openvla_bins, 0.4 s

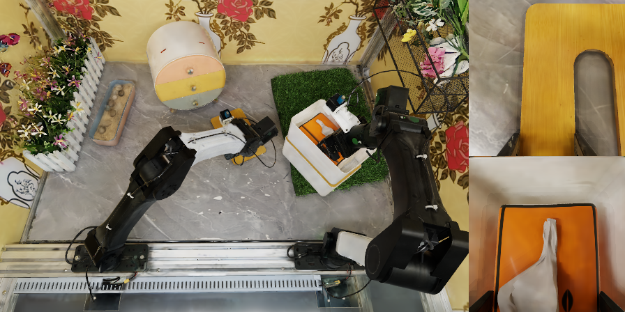R 270 -48 769, -33 -1 94, 81 -52 28, 86. L -12 -41 957, -26 -8 96, 90 -38 22, 44. Camera 846, 2 -46 -89

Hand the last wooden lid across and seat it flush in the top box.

127 110 88 128 127 125 231 124 127 106 127 145 162 83
